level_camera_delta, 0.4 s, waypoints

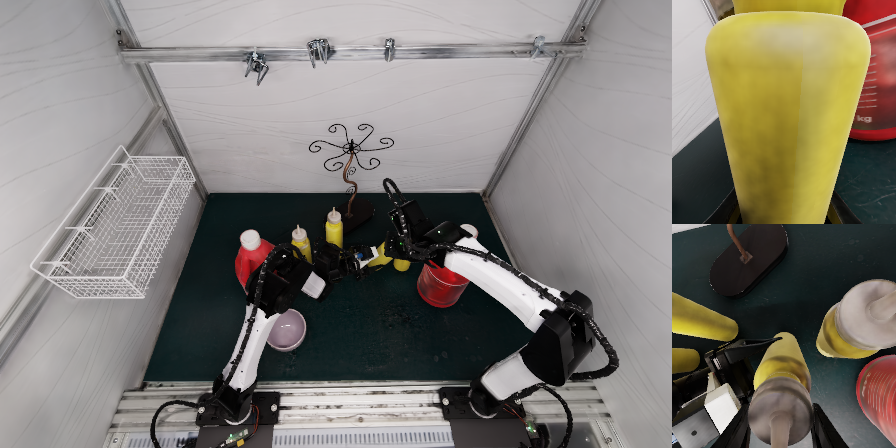R 160 678 487, -15 82 56, 98 21 -4, 43. L 135 797 532, 94 5 33, 29 34 -89, 48. Camera 880, 0 76 64, 100 0 0

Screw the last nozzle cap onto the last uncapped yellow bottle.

R508501501481598528498 L500500503499498500496
